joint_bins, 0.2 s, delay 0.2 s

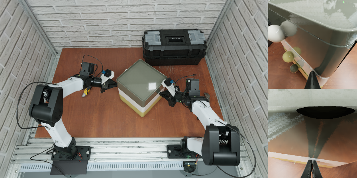R joints -1 69 34 -14 -48 -37, 286 -191 127, 45 73 -51, 82 -57 -9, 0. L joints -13 105 62 -10 64 50, 348 65 135, 4 -94 -35, -100 -4 0, 0. Camera -141 -39 908, 51 1 -86, -1 -100 -2

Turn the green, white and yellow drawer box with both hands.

132 139 135 136 134 134 0 125 116 112 142 124 117 0
